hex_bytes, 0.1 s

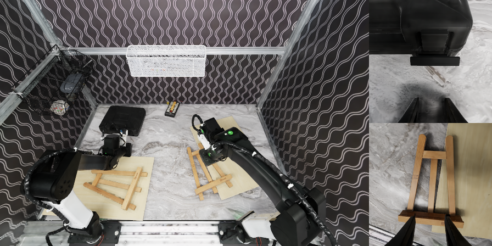R 105 640 316, -11 97 23, 91 0 43, 40. L -323 786 468, 7 67 74, 99 1 -10, 36. Camera 800, 0 78 63, 100 0 0

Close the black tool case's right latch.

8008008008008008009318017FB7FC800800800D8C
